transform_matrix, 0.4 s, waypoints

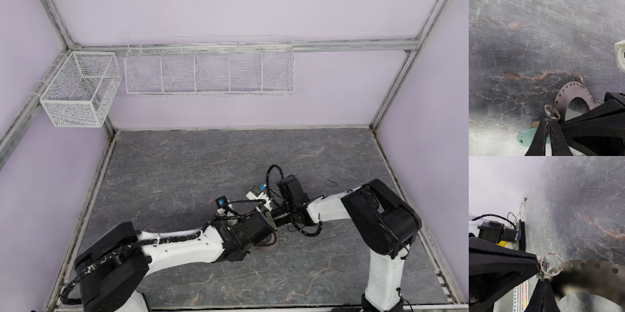R 248 15 69, -24 92 -31, 50 -16 -85, 2. L 244 45 85, 62 -5 -78, 27 -92 28, 4. Camera -119 62 871, 64 -1 -77, -2 -100 0
right matrix: 0.831 0.500 -0.243 0.248 0.363 -0.157 0.919 0.015 0.421 -0.852 -0.312 0.069; gripper: 0.002
left matrix: 0.735 0.275 0.620 0.244 0.387 -0.921 -0.050 0.045 0.557 0.277 -0.783 0.085; gripper: 0.004

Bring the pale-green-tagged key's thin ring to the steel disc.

right matrix: 0.832 0.499 -0.243 0.248 0.361 -0.153 0.920 0.014 0.422 -0.853 -0.307 0.070; gripper: 0.000
left matrix: 0.726 0.280 0.628 0.244 0.393 -0.918 -0.044 0.047 0.564 0.279 -0.777 0.085; gripper: 0.009
